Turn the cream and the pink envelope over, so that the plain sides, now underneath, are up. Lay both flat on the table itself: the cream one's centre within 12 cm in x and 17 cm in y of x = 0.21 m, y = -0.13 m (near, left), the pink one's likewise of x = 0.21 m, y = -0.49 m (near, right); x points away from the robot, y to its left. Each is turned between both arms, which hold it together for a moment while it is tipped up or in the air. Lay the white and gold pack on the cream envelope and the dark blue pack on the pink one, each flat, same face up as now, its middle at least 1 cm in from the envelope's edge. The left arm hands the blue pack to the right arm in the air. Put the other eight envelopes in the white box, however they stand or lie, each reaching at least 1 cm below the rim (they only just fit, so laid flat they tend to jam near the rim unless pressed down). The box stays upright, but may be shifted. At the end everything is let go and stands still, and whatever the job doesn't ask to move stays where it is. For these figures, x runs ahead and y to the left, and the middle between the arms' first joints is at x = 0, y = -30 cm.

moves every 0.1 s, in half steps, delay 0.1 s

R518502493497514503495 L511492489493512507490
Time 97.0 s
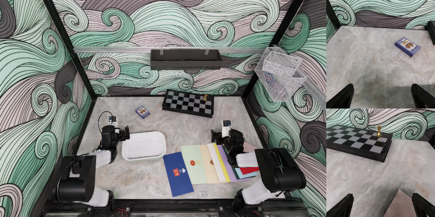C549 R584701384493537592599495509091 L438698384499545589600496503091

R535502484494526506495 L522484474485522516490
R551502477492538509493 L532476464481532523485
R560500472490546510495 L539466463479538527490
R566502472490550510493 L545476460475542529485
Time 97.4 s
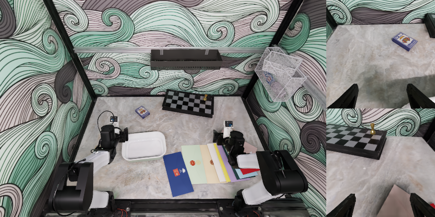C549 R589700382503540592600498497082 L440694381504550586600503494072

R569510469489552511495 L547490454469544529490
R570512468486552512493 L546498447466544529486
R572510466489552511495 L546500444468544530490
R570504468489552511492 L546498441468544530485
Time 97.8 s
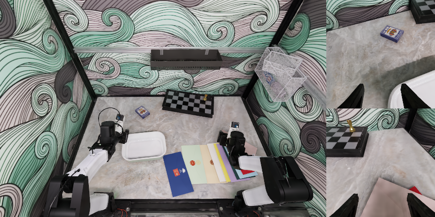C549 R597702377520546586597502476073 L446691375512562578595515473054

R572498472492554511495 L546496441469544529490
R570494474493554510500 L544496440469544529495
R572494472493554510500 L543496439469544529500
R572496469492554509500 L542498437469542529500
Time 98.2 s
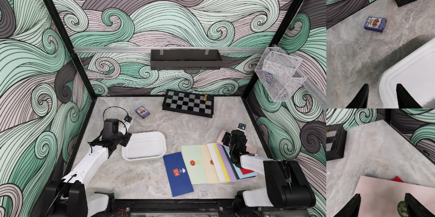C549 R606703374537552577589505454068 L453690369518574565585522452044

R570494468492554509500 L537498436471542530500
R569494467492554509500 L533502437471540530500
R569494464492554509500 L530504437471540530500
R570496462489554509500 L529508439469538532500
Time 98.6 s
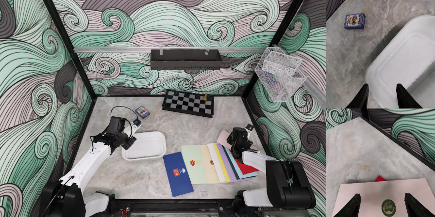C549 R615703370550558564575507434068 L460689362520583552569525433044

R569500461487554507500 L527510437469538532500
R567504459487554507500 L526512439468538533500
R564510457485554507500 L523512439469538534500
R564510454485552507500 L523512439471538533500
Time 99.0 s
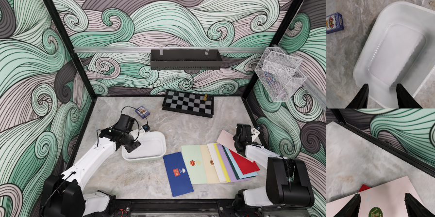C549 R623703368559563550559508420068 L466690355517591539553525419044

R563506455485552507500 L522514437471538533500
R560504455486550506500 L516514440471534530500
R552504458486544503500 L512512448474530527500
R542504460486538503500 L505510455478526526500
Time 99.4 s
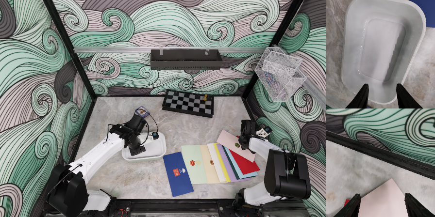C549 R633704363565569530537506407068 L472692348510597523531519407044

R529502467489528500500 L500504466483518520500
R526500470490524499500 L498502470485514516500
R525498474490522499500 L498502473486512514500
R528496474491522497500 L501502473486514514500
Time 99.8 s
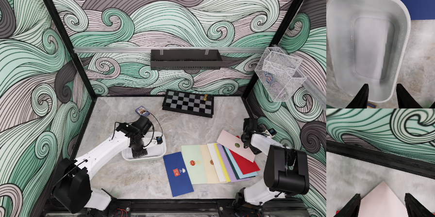C549 R636705361566572521526504404068 L474693345505598518523516404044

R528496477491522497500 L501504473486514514500
R527496476491520497500 L501504473486514514500
R528496477489520497500 L501502473486514514500
R522496480490516496500 L498500476489510511500
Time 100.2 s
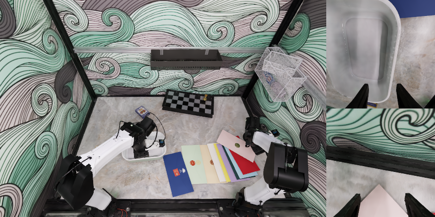C549 R638705359566573516520503402068 L476694343502599514516514402044

R517494483491512494500 L494498480492506509500
R511496483491508494500 L490496485493504507500
R511494486494508494500 L490496485493504507500
R513494487494508494500 L491496486494504506500
